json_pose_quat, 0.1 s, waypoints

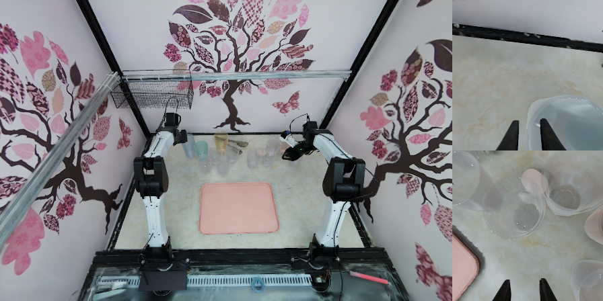R 459 -261 127, 26 44 -86, 64 -74 -18, 27. L 584 310 143, 61 3 -79, 11 -99 5, 21. Camera -138 47 896, 64 0 -77, -1 -100 -1
{"right": {"position": [0.459, -0.261, 0.127], "rotation": [0.171, -0.911, -0.314, -0.204], "gripper": 0.027}, "left": {"position": [0.584, 0.310, 0.143], "rotation": [0.006, 0.945, 0.061, 0.322], "gripper": 0.021}}

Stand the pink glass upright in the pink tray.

{"right": {"position": [0.526, -0.305, 0.149], "rotation": [0.097, -0.943, -0.146, -0.284], "gripper": 0.034}, "left": {"position": [0.584, 0.310, 0.125], "rotation": [0.000, 0.951, 0.065, 0.302], "gripper": 0.011}}
